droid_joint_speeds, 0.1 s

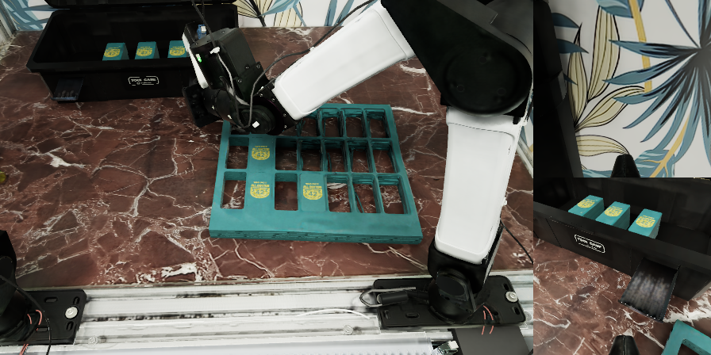R joints 52 106 56 22 19 9, 352 51 115, 76 44 -47, 51 -86 1, 0. L joints -10 108 106 -11 -12 -93, 580 242 368, 97 5 -24, 24 0 97, 0. Camera -201 -38 563, 62 -3 -78, -4 -100 1

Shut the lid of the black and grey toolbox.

[0.00, 0.00, 0.00, 0.00, 0.00, 0.00, 1.00, 0.06, 0.85, 1.31, -0.71, 0.10, -0.06, 1.00]
